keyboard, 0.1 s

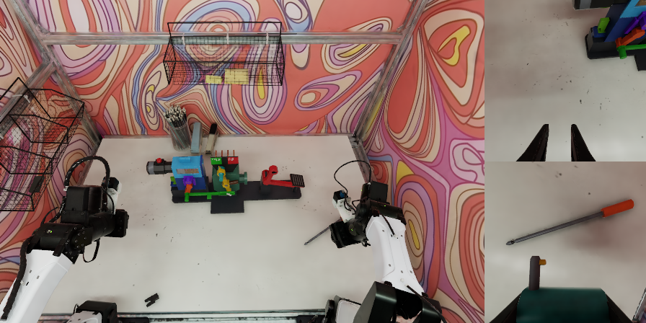R 305 778 362, -3 96 27, 97 -4 25, 67. L -344 700 379, 4 79 61, 100 1 -7, 22. Camera 880, 0 77 64, 100 0 0

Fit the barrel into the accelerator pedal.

R> a13 r6 w14 i1 e1 x13
